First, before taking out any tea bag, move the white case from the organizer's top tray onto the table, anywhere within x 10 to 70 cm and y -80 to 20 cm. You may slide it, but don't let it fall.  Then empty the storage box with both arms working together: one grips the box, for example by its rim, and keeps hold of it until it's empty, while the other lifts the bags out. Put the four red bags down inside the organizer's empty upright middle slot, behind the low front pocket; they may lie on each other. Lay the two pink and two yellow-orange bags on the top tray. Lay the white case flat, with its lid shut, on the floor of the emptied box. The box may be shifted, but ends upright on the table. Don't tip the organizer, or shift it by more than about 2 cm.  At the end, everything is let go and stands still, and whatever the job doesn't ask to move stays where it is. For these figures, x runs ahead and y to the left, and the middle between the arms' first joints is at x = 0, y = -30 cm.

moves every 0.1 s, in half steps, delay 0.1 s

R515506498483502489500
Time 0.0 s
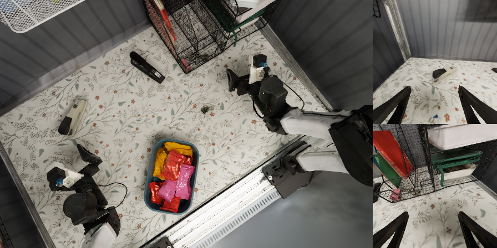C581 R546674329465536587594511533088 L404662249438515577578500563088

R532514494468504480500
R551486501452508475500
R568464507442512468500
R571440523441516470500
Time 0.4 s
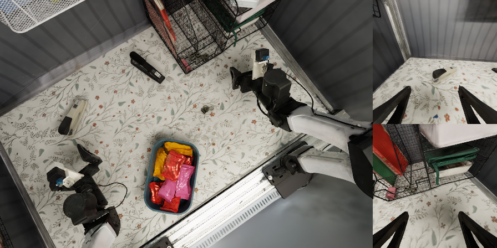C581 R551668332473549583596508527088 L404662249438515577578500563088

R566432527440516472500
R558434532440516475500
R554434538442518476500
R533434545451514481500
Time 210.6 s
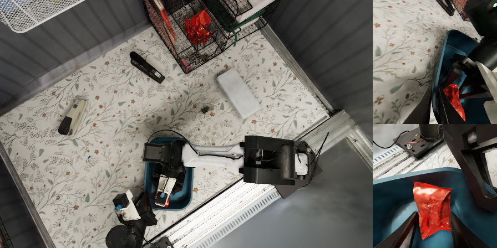C581 R483692216478566428404499529051 L464679218507566575593468519009

R506504501503502495490
R503502507501502498490
R501502506501502498490
R501502506500500500490
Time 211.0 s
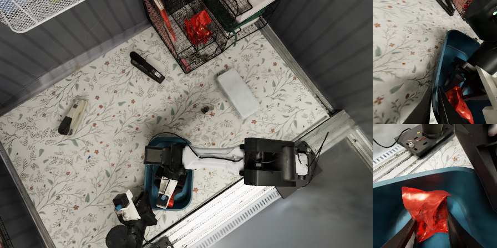C581 R483692216479567429404501529043 L464679218507566575593468519009

R500502504500500500490
R502502504501500498490
R501504506501500498495
R502504504501500498495
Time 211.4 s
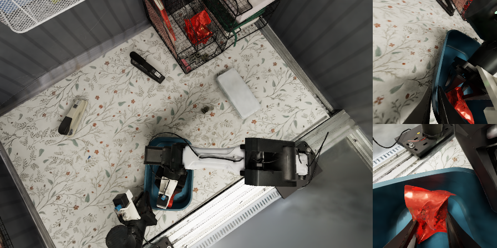C581 R483692216479567429404501529040 L464679218507566575593468519009

R501504503501500498495
R502504501501500498505
R502504501
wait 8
R504492500
R509480501500500496500
R514458500499500490500
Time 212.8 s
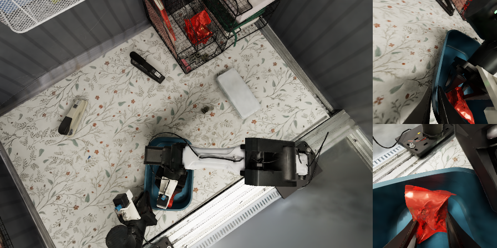C581 R484692216480567429404502529040 L464679218507566575593468519009

R519436500500500488500
R509408496
R496382495496500507500
R471366494493500522500
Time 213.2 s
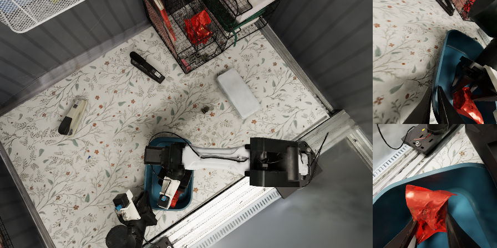C581 R489688217489572431405513529039 L464679218507566575593468519009

R454360495493500531500
R455388493493498531500
R465418492491498525500
R473442490491498522500
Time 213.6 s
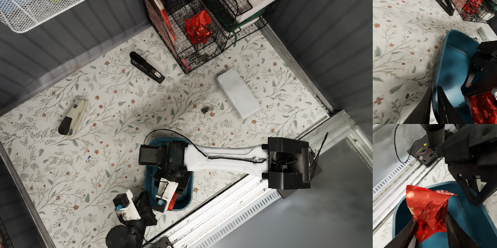C581 R487677217486572432405509530039 L464679218507566575593468519009

R473448490491498522500
R470448491491498525500
R469448490491498525500
R470450491492498524500
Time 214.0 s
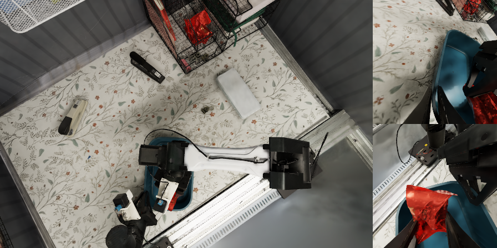C581 R487676217485572432405509530039 L464679218507566575593468519009

R475458491493498519500
R481472493493498515500
R490486496496500507500
R497498498
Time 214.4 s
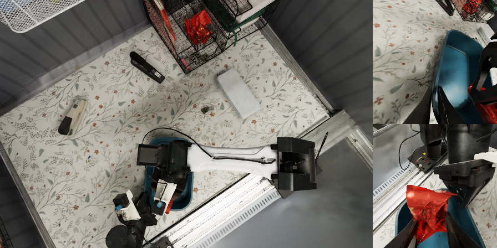C581 R484670216480568429404501529039 L464679218507566575593468519009

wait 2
R502504501
R502504501
R502504501
R502504501
R502504501
R502504501
R502504501
R502504501
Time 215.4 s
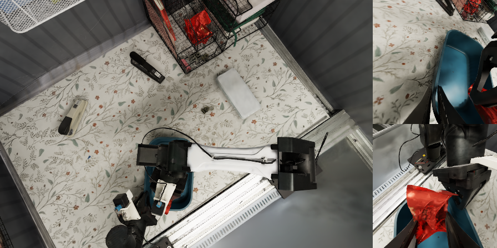C581 R483670216479567429404501529039 L464679218507566575593468519009

R502504501
R503504499
R502502501
R502504501
R508494529507516493500
R515484554514532485500
R532474603524560480500
R541466646532582475500
R553466675534596476500
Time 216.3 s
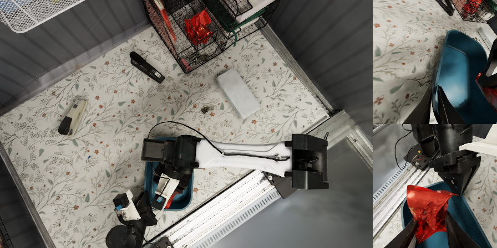C581 R488666227471575440413506549039 L464679218507566575593468519009

R556468686532602480500
R566482685528604478500
R568486686525606478500
R568490689523608479505
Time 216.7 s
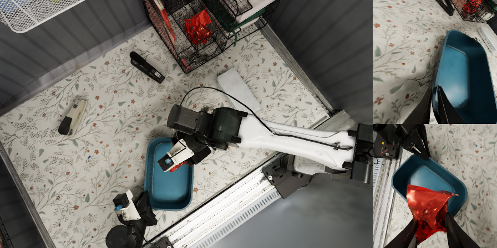C581 R497659255454584472450502587039 L464679218507566575593468519009

R573492689522612481500
R570490690521614485500
R568488689521616489500
R568484682524618496500
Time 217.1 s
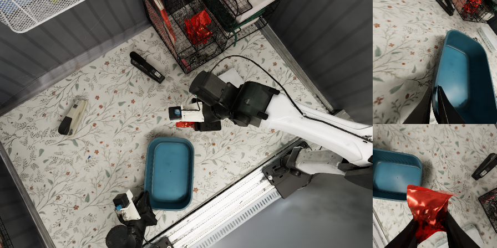C581 R507657283456589506504496600039 L464679218507566575593468519009

R567476679527618505500
R565470675534616514500
R568466675537614521500
R568478667534604517500
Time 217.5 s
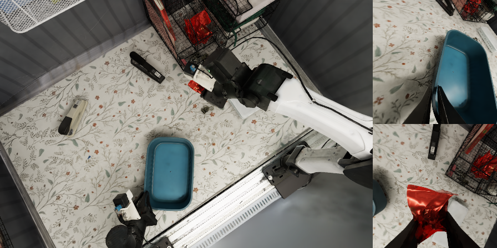C581 R517656307468587537556487581038 L464679218507566575593468519009

R569490661531596515500
R545500658524576508500
R521502659518558504500
R493492654518538504500
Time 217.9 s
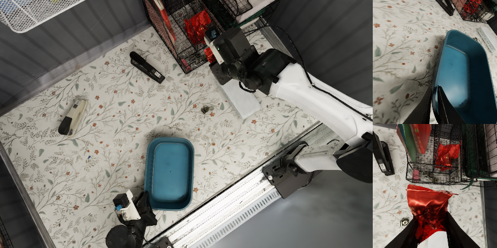C581 R525657329484583553584483551038 L464679218507566575593468519009

R483490640517526506500
R476498624513516501500
R473510615510510499500
R470520609507504497500
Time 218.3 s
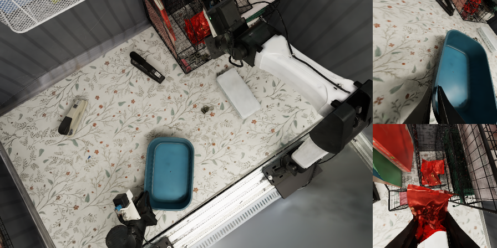C581 R521657349487580558589484542038 L464679218507566575593468519009

R471528602503500495500
R471524595505498496500
R470518590507496497500
R480514558507496497500
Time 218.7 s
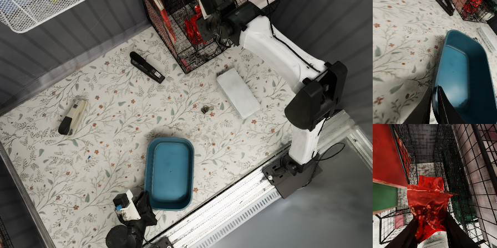C581 R515659364487579560590484541038 L464679218507566575593468519009

R490510534
R499512516
R500510514
R501508517
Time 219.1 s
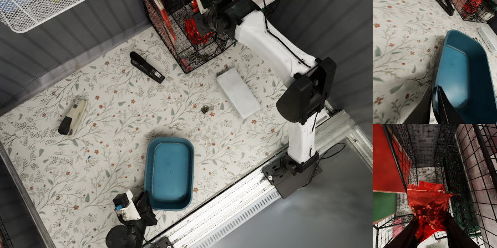C581 R514660366486579560589484543038 L464679218507566575593468519009

R501508517
R501508517
R501506513
R501500513
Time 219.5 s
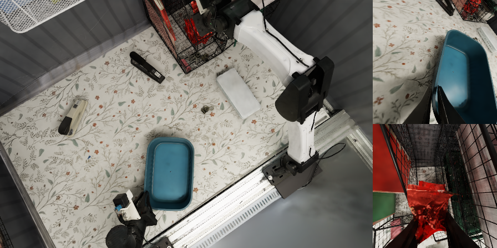C581 R514662367487579559588483543038 L464679218507566575593468519009

R501494510
R500492507
R500494504
hold
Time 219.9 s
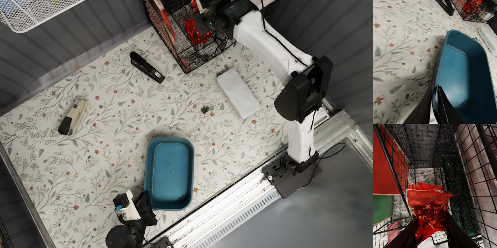C581 R514661368487578561589482542038 L464679218507566575593468519009

hold
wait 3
R499506502
R499510506
R497512508
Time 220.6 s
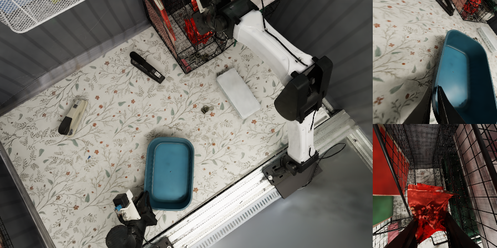C581 R514661368487578562589482542038 L464679218507566575593468519009

R495514511
R495514511
R495510511
R496512510
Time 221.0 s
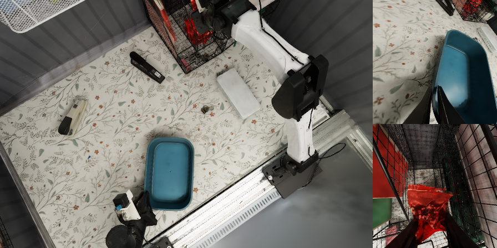C581 R513663370487578561589481542038 L464679218507566575593468519009

R496514510
R497514508
R496516507
R496516507
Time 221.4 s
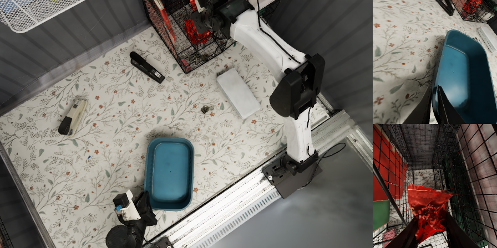C581 R513665371488578561589481542038 L464679218507566575593468519009

R496512507
R495514508
R495516508
R496514507
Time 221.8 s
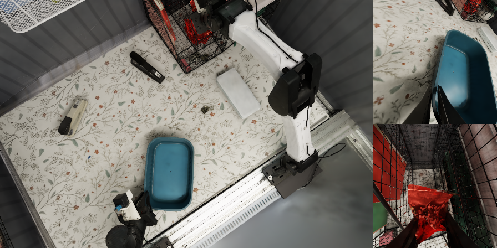C581 R513666373488578562589481542038 L464679218507566575593468519009

R494516506501500503500
R494518506
R495518504
R498526499
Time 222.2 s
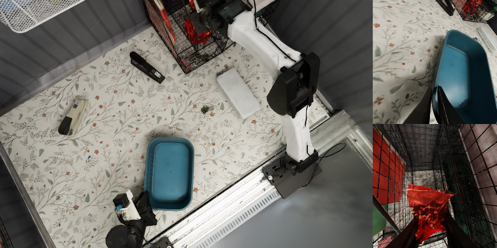C581 R512667374487577563589482541038 L464679218507566575593468519009

R502534497
R504540493492498497500
R504534493492498497500
R501526494494498499500
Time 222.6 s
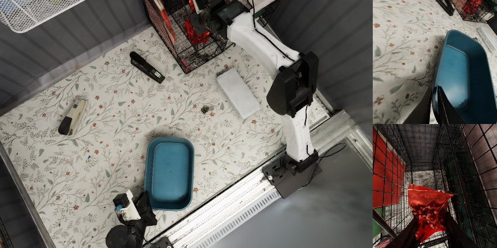C581 R512669374487577563589481541038 L464679218507566575593468519009

R500520493
R500516493
R498516492
R498516492
R500516493
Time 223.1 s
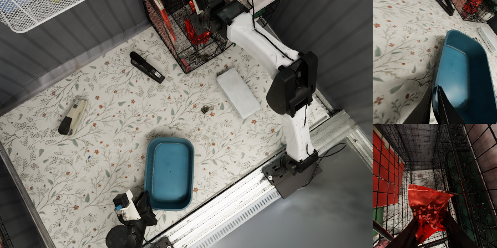C581 R512670374487577562589482541038 L464679218507566575593468519009

R500516493
R500510496
R499506497
hold
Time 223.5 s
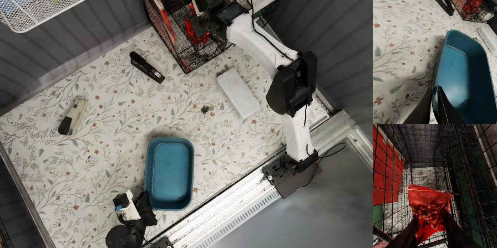C581 R512672373487578561589482542038 L464679218507566575593468519009

hold
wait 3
R500498500500500500514
R500498500500500500511
R500498500500500500506
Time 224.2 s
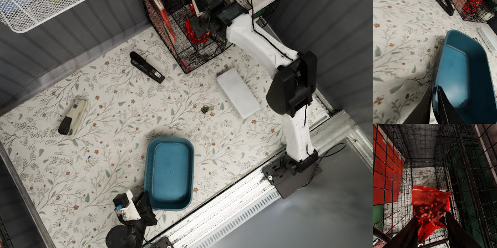C581 R512672373487578561589482542049 L464679218507566575593468519009

hold
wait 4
R503486495498500499500
R507472488498500496500
R510456485498502499500
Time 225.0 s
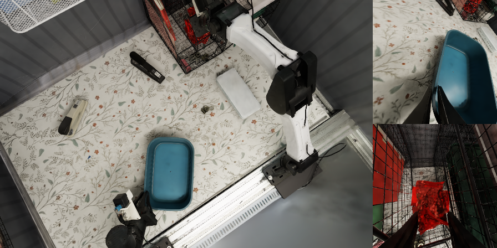C581 R513672373487579560589482542049 L464679218507566575593468519009

R511438483
R515424472
R519406462505502503500
R519394455508500505500
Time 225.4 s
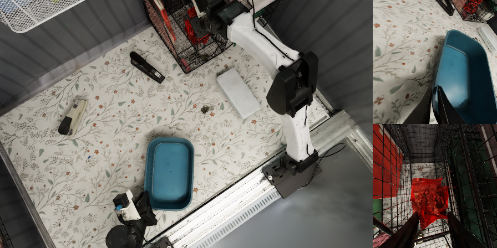C581 R515670370489581558588482543049 L464679218507566575593468519009

R518398452508500505500
R511424467507502504500
R505452477
R502474482
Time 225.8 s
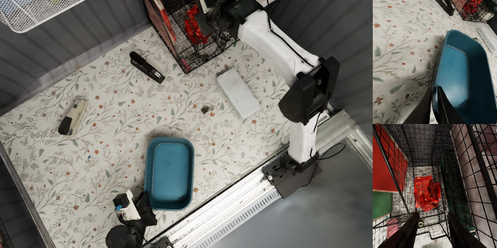C581 R517659367487579560589482542049 L464679218507566575593468519009

R502478485
R502478485
R501474487
R503474488
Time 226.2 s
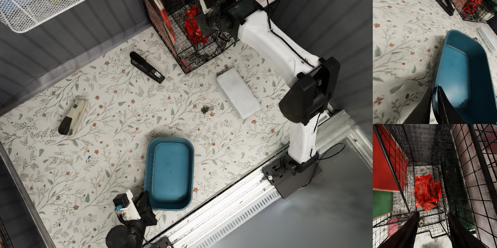C581 R517660365488579560589482542049 L464679218507566575593468519009

R503474492
R504480498
R502492501
R500504500
